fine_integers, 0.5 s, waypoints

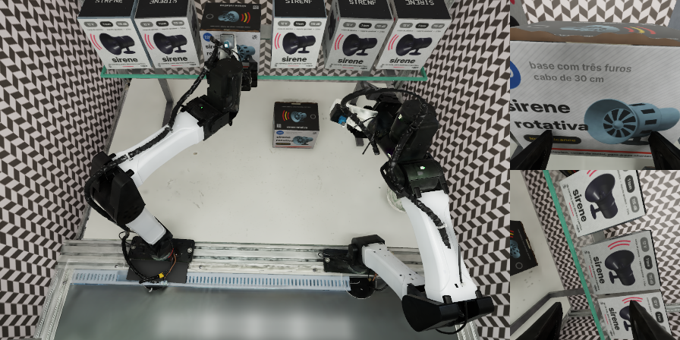R 309 -216 393, 93 32 -19, 28 -26 92, 58. L 445 99 364, 99 3 -15, 3 -100 3, 88. Camera -172 3 919, 46 3 -89, 6 -100 0
30926,-21635,39324,14769,14573,15412,5784,44482,9936,36352,23816,676,20477,8808

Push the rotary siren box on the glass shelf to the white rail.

30941,-21763,39344,14969,14552,15312,5826,46279,9899,36539,23903,659,20777,8826
